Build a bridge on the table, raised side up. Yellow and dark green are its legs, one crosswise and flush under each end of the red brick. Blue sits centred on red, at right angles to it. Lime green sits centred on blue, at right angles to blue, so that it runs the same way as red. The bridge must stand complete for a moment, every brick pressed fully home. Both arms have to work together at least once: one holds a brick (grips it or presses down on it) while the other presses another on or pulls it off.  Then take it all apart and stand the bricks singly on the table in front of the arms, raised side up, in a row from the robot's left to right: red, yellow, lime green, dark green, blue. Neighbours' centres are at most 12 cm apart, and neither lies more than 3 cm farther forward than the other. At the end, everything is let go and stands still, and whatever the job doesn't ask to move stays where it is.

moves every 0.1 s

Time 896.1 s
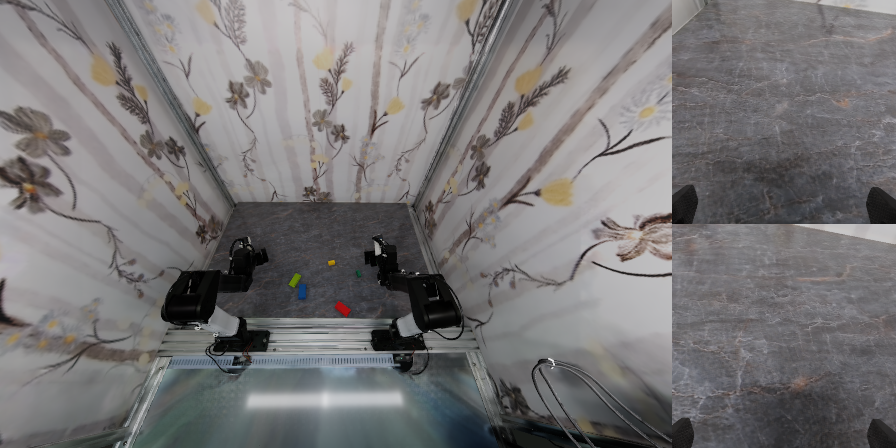C551 R551708378491550586598490516095 L402711377482546587598497521096

R493504492496492499500
R487508484493485497500
R479507471490473496500
R475503462489465495500
R471502453487457494489
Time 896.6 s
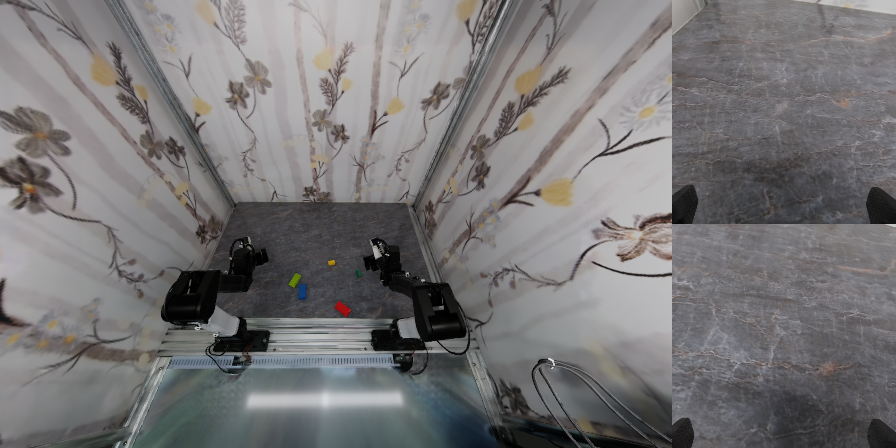C551 R547709371474558577591489539093 L402711377482546587598497521096

R466505446485451494489
R463504443483448494494
R462502441483446494500
R463501437484445493500
R466502434484444492500
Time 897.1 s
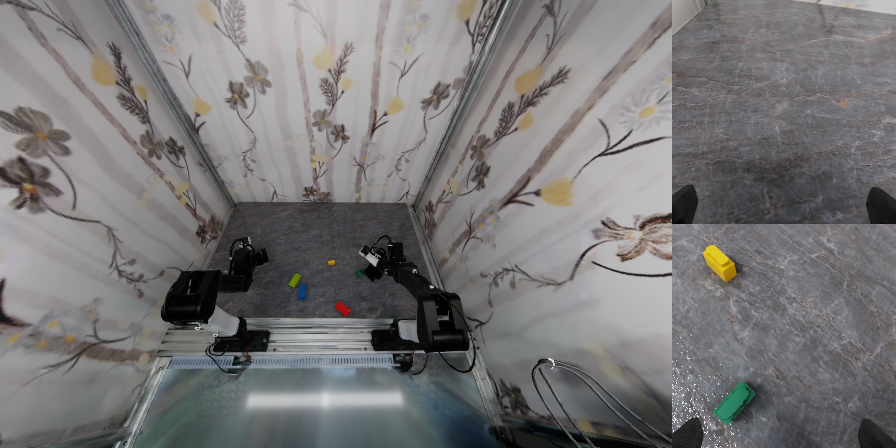C551 R536709355445573542552491585085 L402711377482546587598497521096

R467506433486445490500
R467505433488445489500
R469503434493447487500
R473501437496448486500
R477501440498450485500
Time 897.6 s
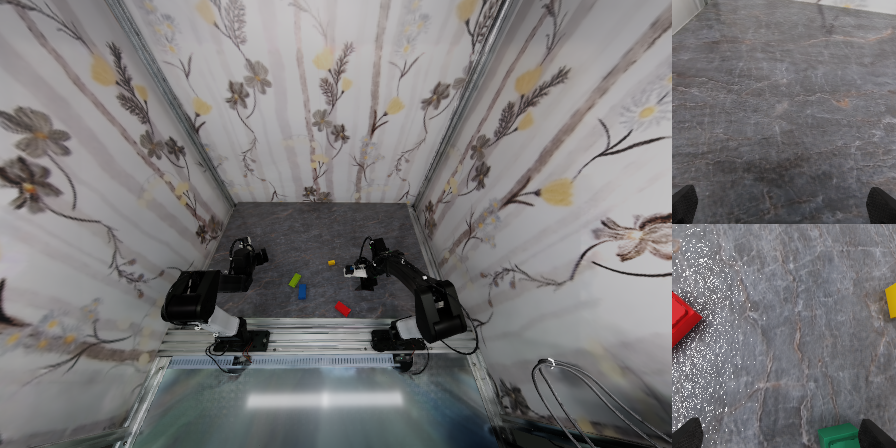C551 R522709335445584499485492599085 L402711377482546587598497521096

R480502443499451483500
R483502447500454483500
R485501451501456484500
R489500459500464486500
R493500465500470487500
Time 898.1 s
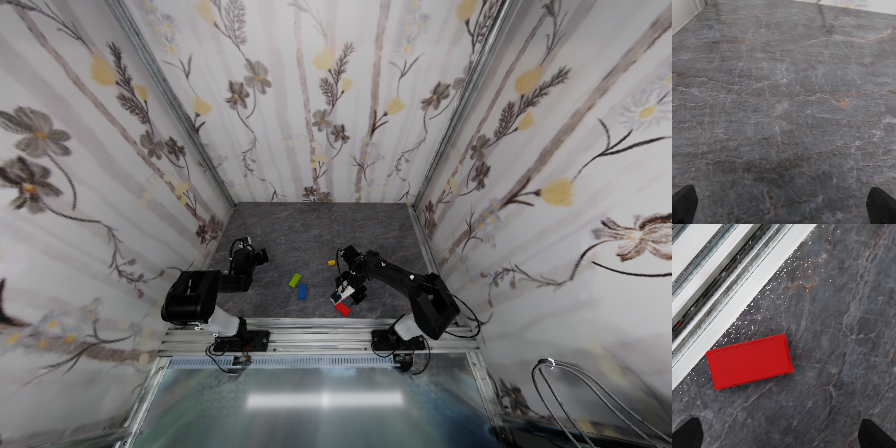C551 R511710318467592478432494573085 L402711377482546587598497521096

R498500474499478489500
R501500479498484491500
R505500486497491493500
R507499489497495494500
R508499491496498495500
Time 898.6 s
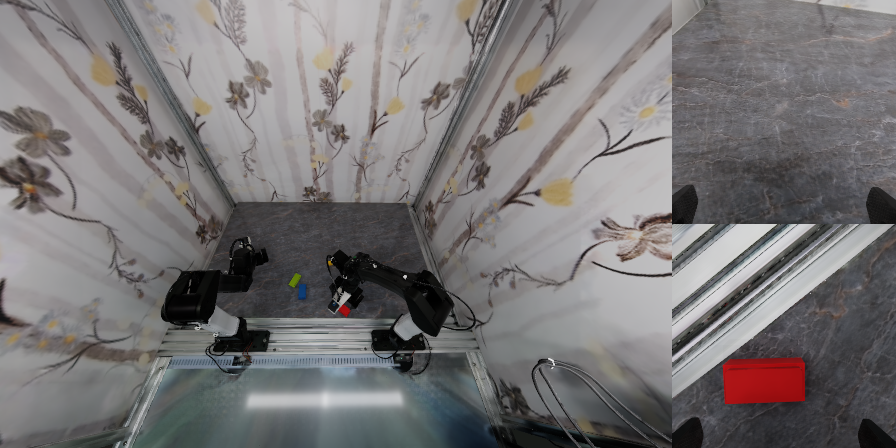C551 R509710314476594475421496562085 L402711377482546587598497521096

R507498492496498496500
R506498492496498496500
R506498492496499496500
R505499493497499497500
R504499494498499497500
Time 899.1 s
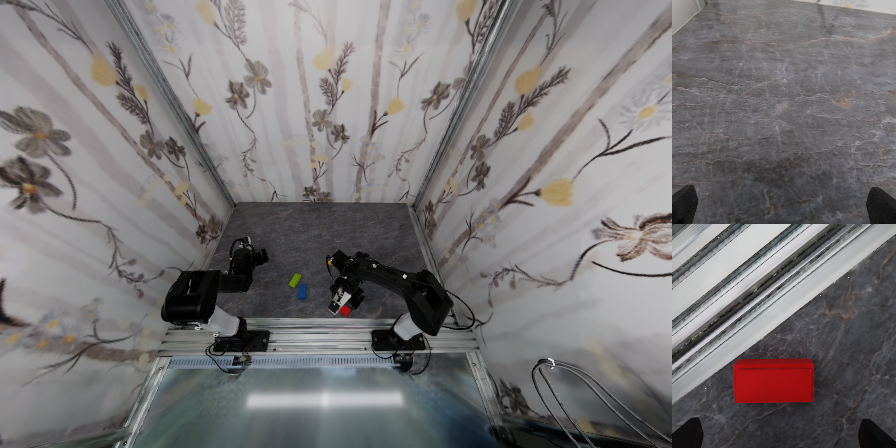C551 R510710312479594473421500561085 L402711377482546587598497521096

R503500496
R501500498
hold
hold
hold
R504499507500503500500 L509505494496506501500
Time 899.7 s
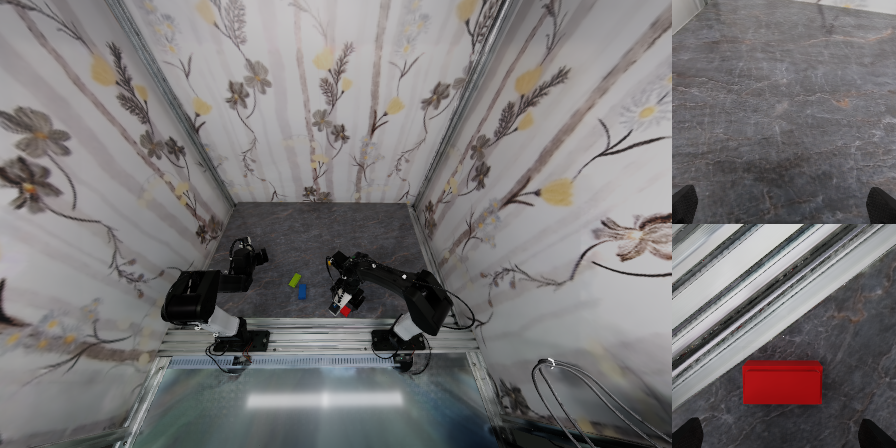C551 R510710311481594472420502560085 L402711376482547587598497521096

R510498513499507500500 L518510488492512502500
R521495529499515500500 L532510478489521504500
R530493543499522500500 L544506471489528504500
R536491554500528501492 L553504465488534505462
R539490557500529500492 L558505461486538506462
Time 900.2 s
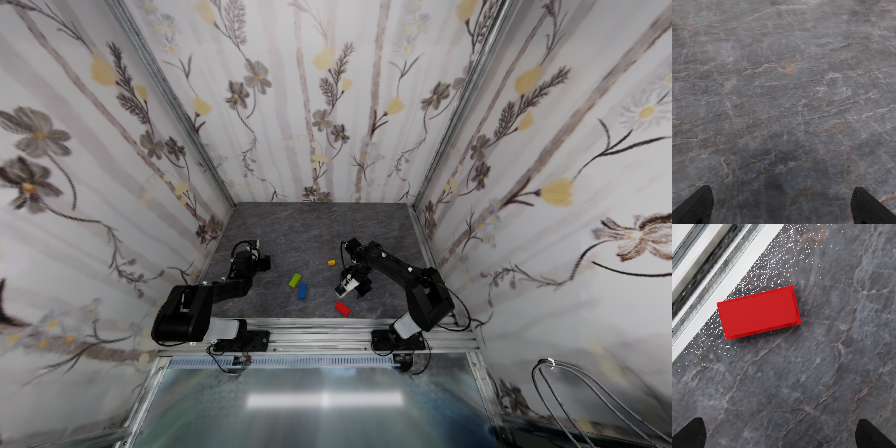C551 R520707327474594478439501579080 L414711369503554584600503495068

R540490556499530500495 L560509458484540506480
R540491556498530500500 L561512454482541507500
R542489550498529500500 L560511455482541507500
R542487545498528500500 L559505457484541506500
R540483531498524501500 L557500461486540506500
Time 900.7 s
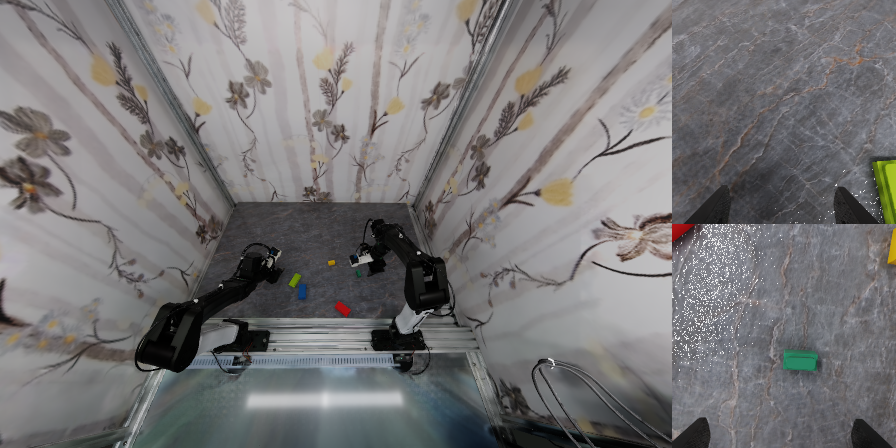C551 R537703350468594491474501596077 L438713354536570562584505446058

R537481520499520501500 L556498460487539506500
R528485508498514501500 L556498460489539508500
R520488503498511501500 L554501460489538510500
R510493500498506501500 L552503459491538512500
R505496500499504501500 L551502459493538513500
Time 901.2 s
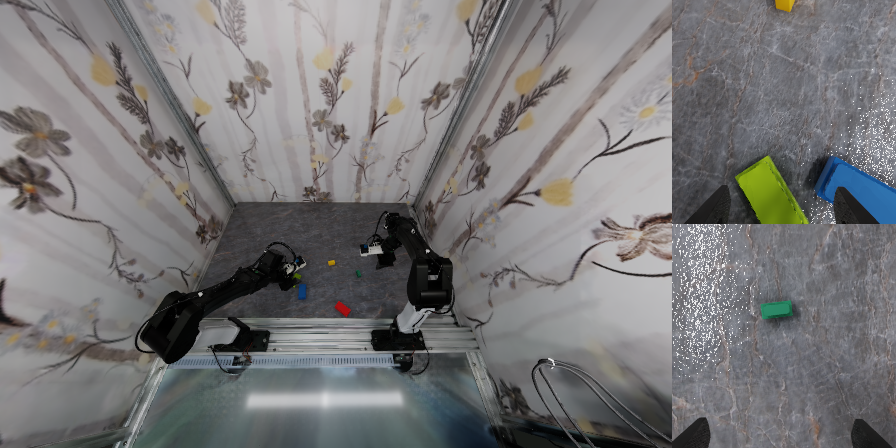C551 R546698355467594495488501599077 L461712341550581531547505412058

R502498500499503501500 L550501459495538514500
R502498500500503501500 L548501460496538515500
R502498501500503501500 L546502461497538515500
R502498501500503501500 L543502462498538516500
R502498501 L541502463499537517500
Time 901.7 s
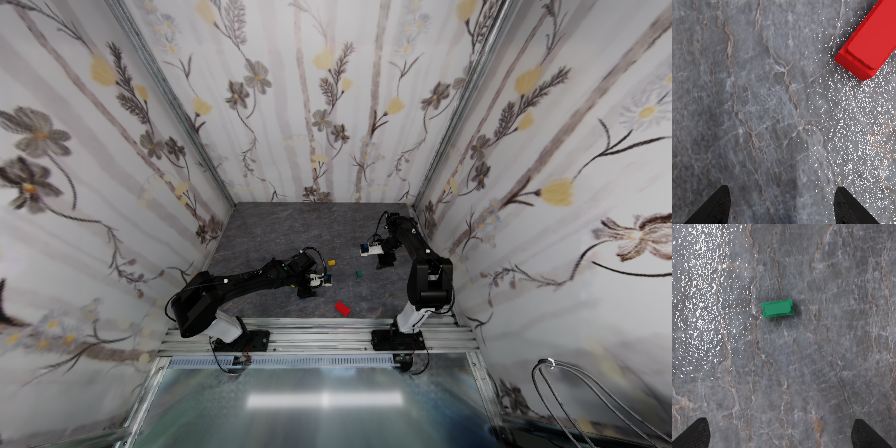C551 R547698355467594495489502599077 L485712326545589503495506400058

L541502463499537517500
L539501466499535517500
R499499500 L536502468499533516500
R498499500 L528502473499528514500
R498499500 L522502477499523513500
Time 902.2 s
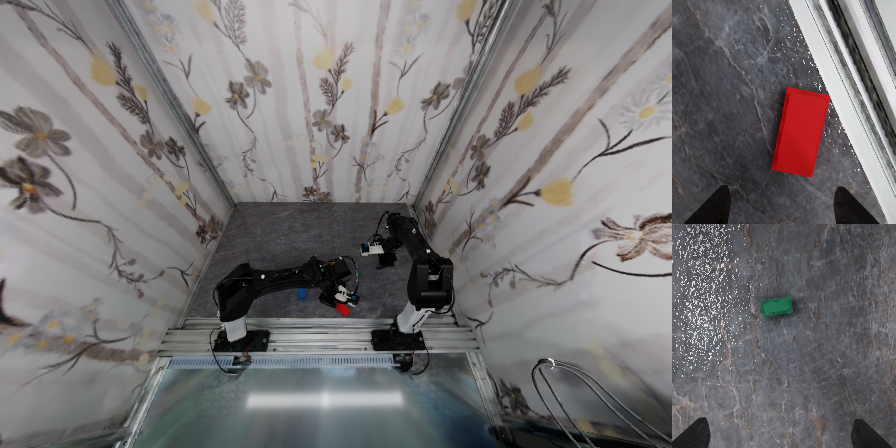C551 R547698355467594495491502600077 L507712314529595488452504412058

L511502483499517510500
L506502488499512509500
L497502492499507507500
L494502495499504506500
L492502497499502505500
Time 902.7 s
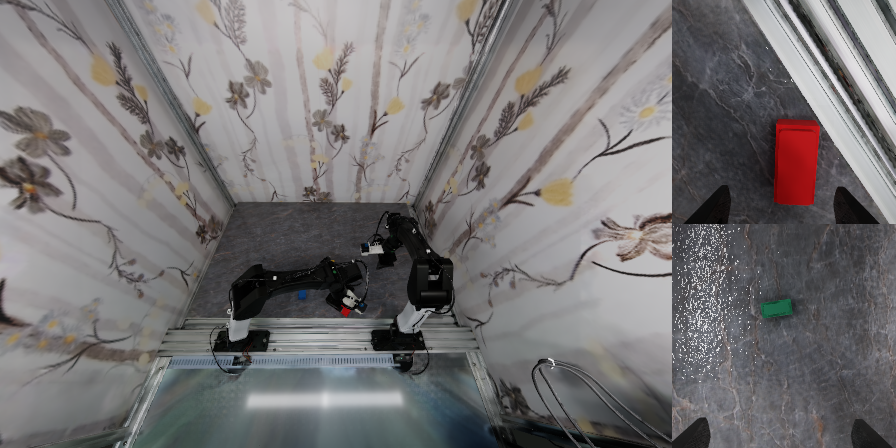C551 R547698355466594495491502600077 L511712311523596486442502419058

L493502497498501504500
L495502497498501504500
L495501497498501503500
L497501498499501503500
L497501498
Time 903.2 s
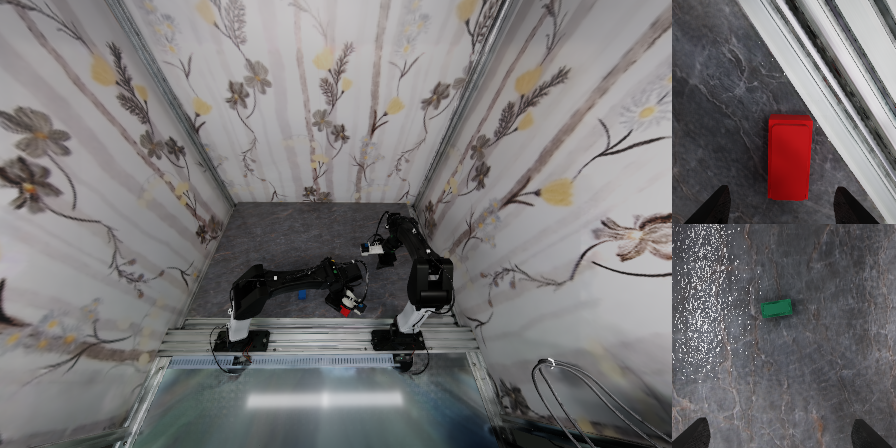C551 R547698355466594495491502600077 L510712311520597485441500419058

hold
hold
hold
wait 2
L504507499500501498500
L508515499501501496500
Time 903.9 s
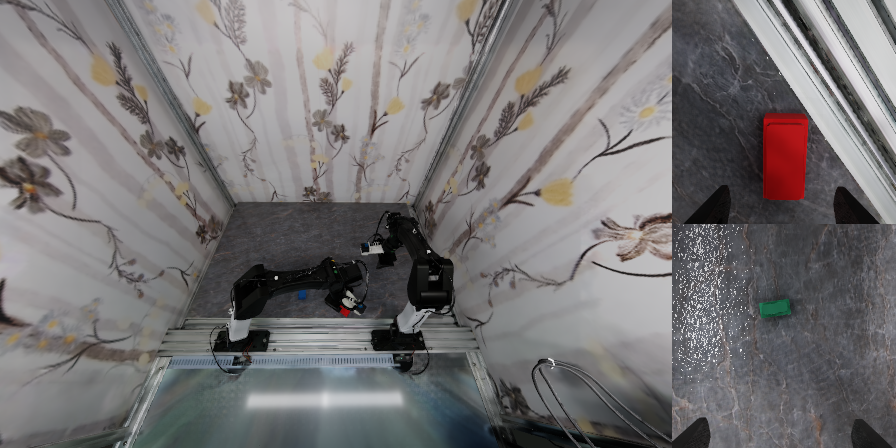C551 R547697355466594496491501600077 L510713311520597485441499420058

L505526497500501498500
L500536496
L496533497499501501483
L496526498499500501483
L500513500500500499491
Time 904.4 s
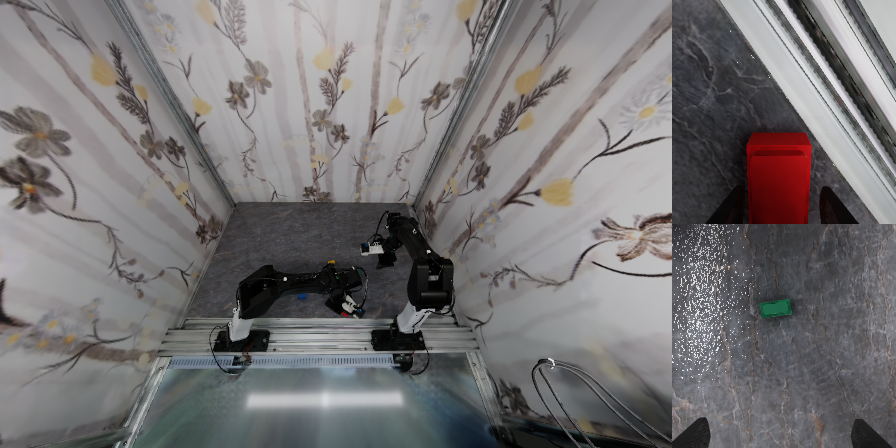C551 R547697355466594496491501600077 L510723310518597484440498420042

L500507500
L499505499
L497505499
L496505498
L496505498
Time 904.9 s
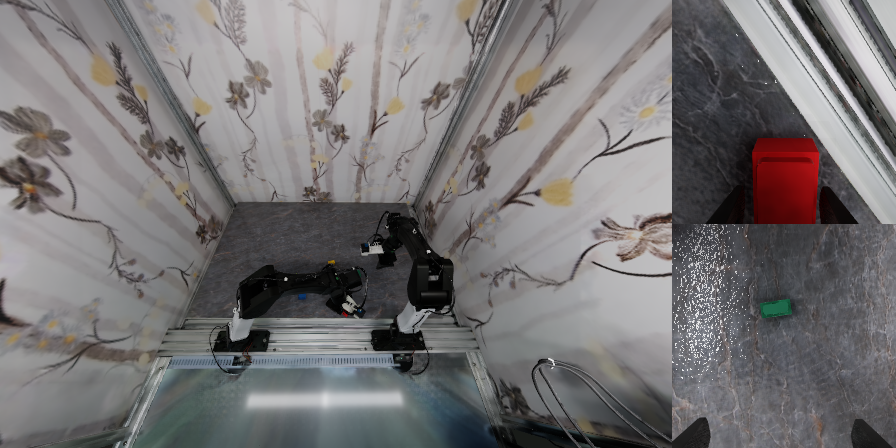C551 R547697355466594496491501600077 L510724310520597484440499420042

L496504499
hold
hold
hold
hold
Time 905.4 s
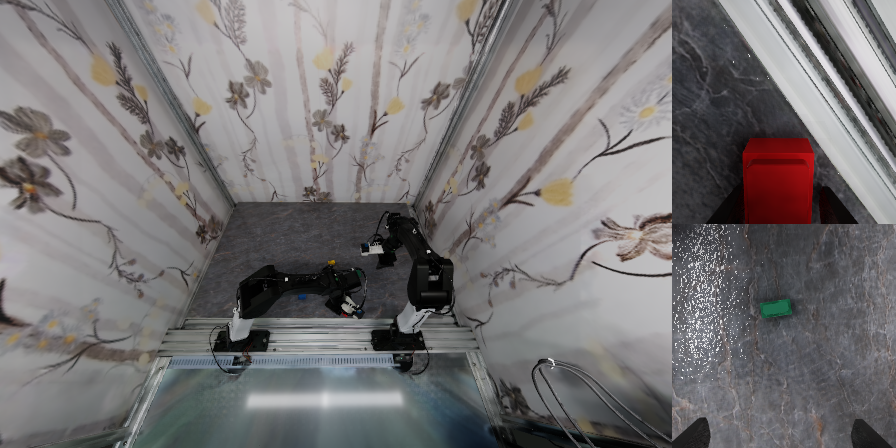C551 R547697355466594496491501600077 L509725309519597484440499420042

L500499499500500500460
L500499499500500500460
L500499500500500500470
L500498500500500500470
L500498500500500500470
L500492501500498500490
L500486502500497500490
L501484511500490499490
L501483520500482499490
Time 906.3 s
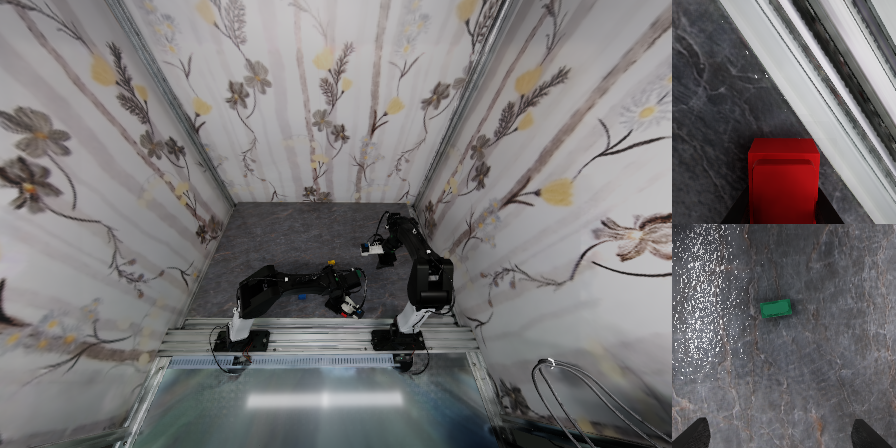C551 R547697355466594496491501600077 L509725309518597484442497419031

L500484537501472498490
L498485552502464498490
L497487558503462498490
L498488556503463498490
L502489548504468497490
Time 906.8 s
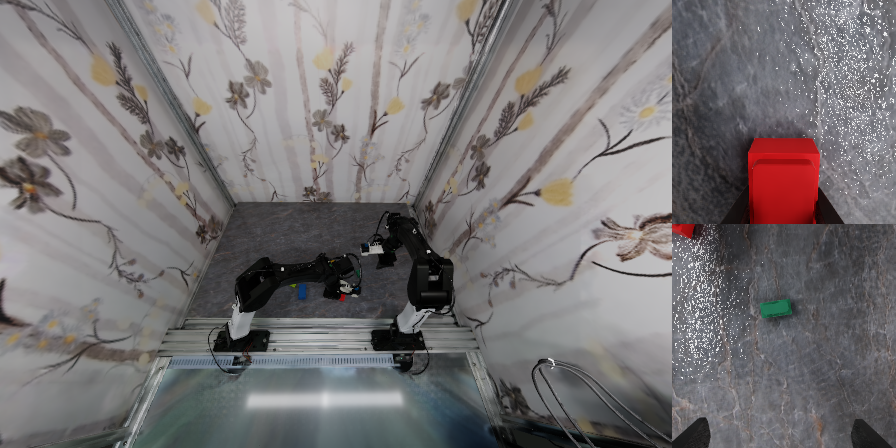C551 R547697355466594496491501600077 L505724326521597491478496402031

L504491541504473497490
L505496531503481497490
L505500525503486498490
L505506517502491499490
L504510513502494499490
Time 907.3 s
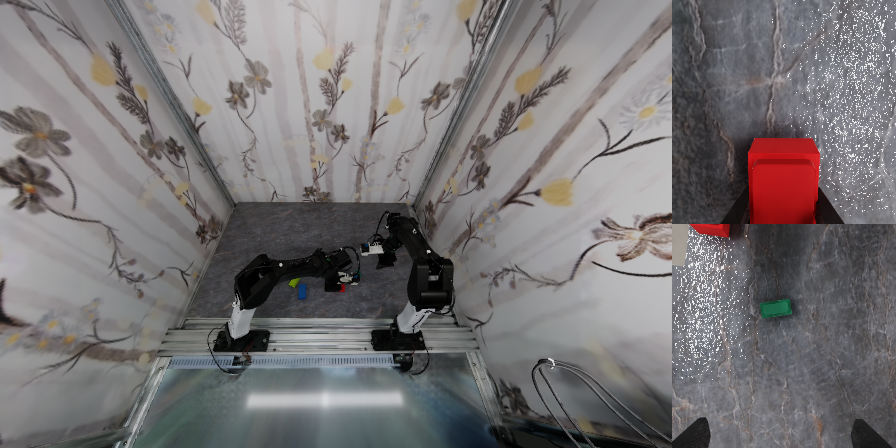C551 R547697355466594496491501600077 L505723333524597497497498400031

L504508511502496499490
L503505510502496500490
L501505509502497500490
L500505508501497501490
L500505508501497501490
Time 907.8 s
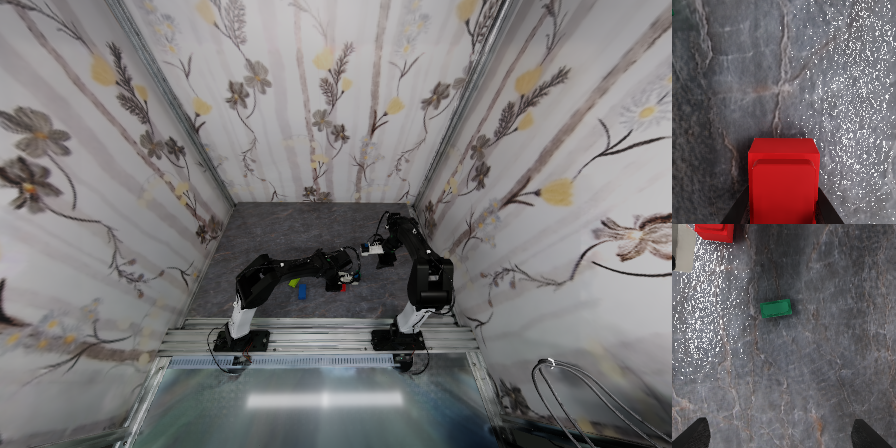C551 R547697355466594496491501600077 L506724334525597498498498400031

L500505508501497501490
L500503507501497500490
L501501506
L501501504
L501501502
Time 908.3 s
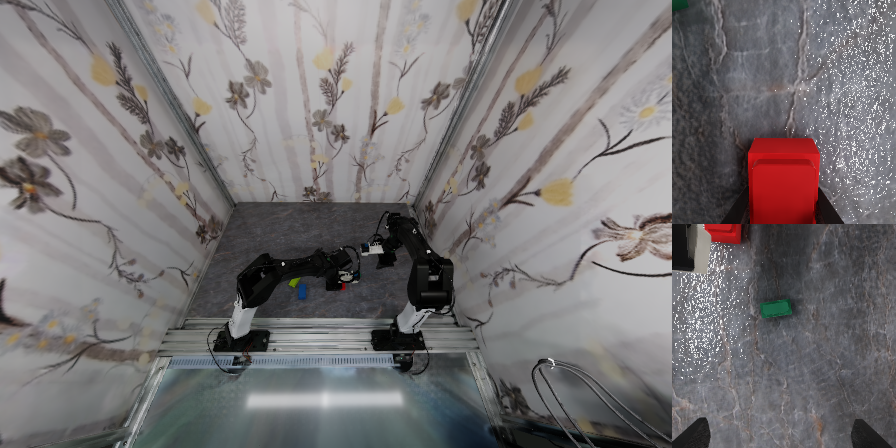C551 R547697355466594496491501600077 L506725335525597499500499400031

hold
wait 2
L500501500500501500521
L500501500500501500521
L500501500500501500518
L500498500
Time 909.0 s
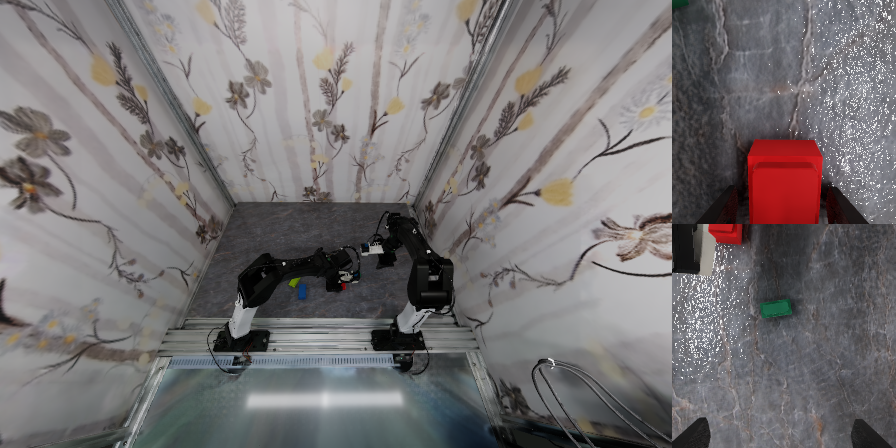C551 R547697355466594496491501600077 L506725335524597499501499400050

L500498499
L500498499
L498491498500502501500
L497483497500503501500
R497502502499511498507 L489475498500507501534
R493504503498521497507 L483469500501510500534
R483508497496534495505 L462469503502515501517
R473511492495541493500 L446468504502519500500
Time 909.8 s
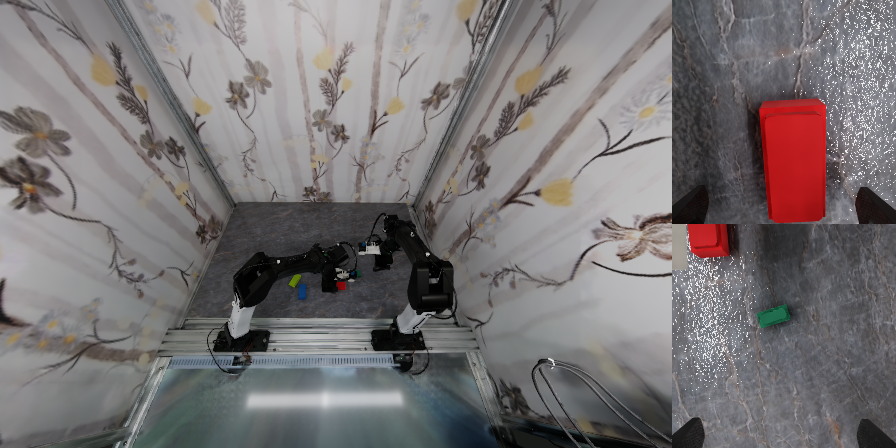C551 R543700353468595498510506599084 L499720338522598498492500400083

R465514488494549491500 L431473502501522502500
R462515490494555490500 L425479499499524503500
R462516492494560490500 L427483497498525503500
R463517493494563489500 L428484495498525502500
R464517493495565489500 L436484495498523501500
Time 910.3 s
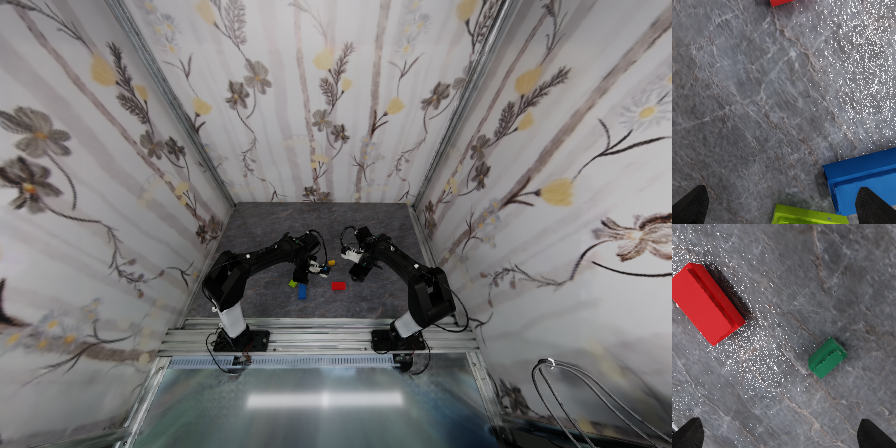C551 R526706343482598501563511577084 L469714344516599496473501404083

R463517492495566489500 L444484494498521500500
R464520492494562489500 L458488494499517499500
R465522493494558489500 L468493492499514499500
R469516499497549490500 L481500488497510499500
R471510502500541492500 L490504486497507499500
